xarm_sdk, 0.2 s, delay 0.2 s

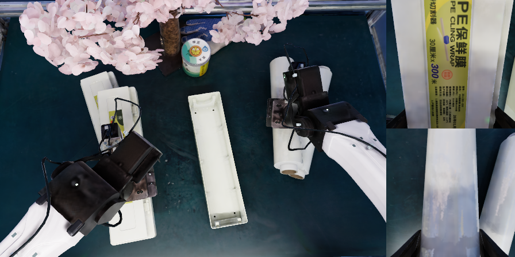R 410 -241 79, 43 -8 -90, -8 -100 5, 66. L 238 142 145, 24 4 -97, 15 -99 -1, 86. Camera 151 3 769, 30 -1 -95, -3 -100 0
right.set_servo_cartesian([409.6, -240.6, 78.6, 177.0, -25.9, -3.3])
right.set_gripper_position(582)
left.set_servo_cartesian([237.8, 142.3, 144.7, -179.6, -14.0, 8.6])
left.set_gripper_position(756)

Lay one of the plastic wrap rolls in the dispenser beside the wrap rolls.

right.set_servo_cartesian([431.3, -235.2, 134.7, 179.6, -35.4, -5.3])
right.set_gripper_position(221)
left.set_servo_cartesian([237.7, 142.4, 144.6, -179.6, -14.0, 8.6])
left.set_gripper_position(401)
